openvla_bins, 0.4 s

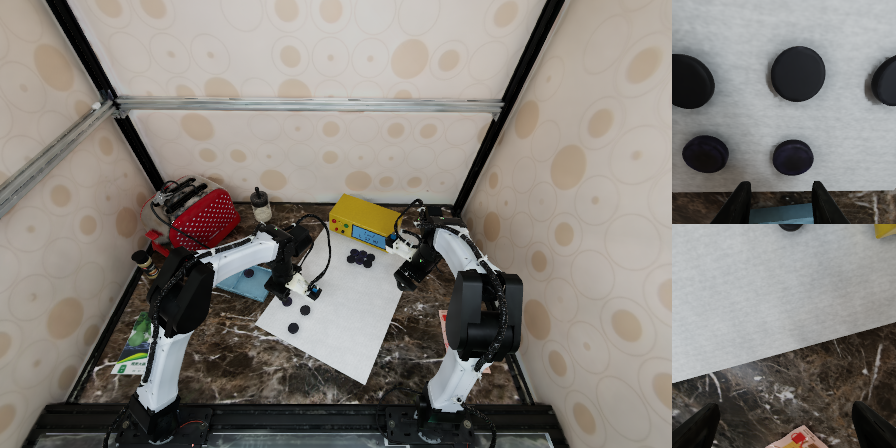R 217 152 863, -14 58 81, 69 -53 50, 93. L -150 206 891, -3 68 73, -42 65 -63, 41. Camera 845, 2 -67 -74

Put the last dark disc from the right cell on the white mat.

128 128 128 128 128 128 255 59 92 160 129 117 116 99
